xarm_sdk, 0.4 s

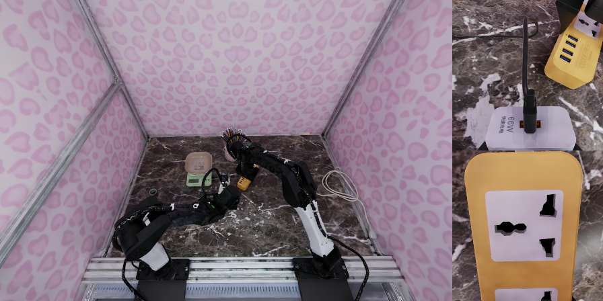R 404 -52 45, 13 -8 -99, -54 -84 0, 49. L 285 42 74, 68 -24 -69, -14 -97 20, 50. Camera -119 50 885, 64 1 -77, -1 -100 -1
right.set_servo_cartesian([404.2, -52.0, 44.9, -179.9, -8.9, -32.8])
right.set_gripper_position(454)
left.set_servo_cartesian([285.2, 42.3, 73.9, 163.8, -43.9, 3.5])
left.set_gripper_position(459)

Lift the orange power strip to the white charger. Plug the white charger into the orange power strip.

right.set_servo_cartesian([399.7, -37.0, 33.0, -180.1, -9.4, -32.3])
right.set_gripper_position(332)
left.set_servo_cartesian([304.2, 43.3, 97.9, 159.3, -56.3, 2.2])
left.set_gripper_position(358)
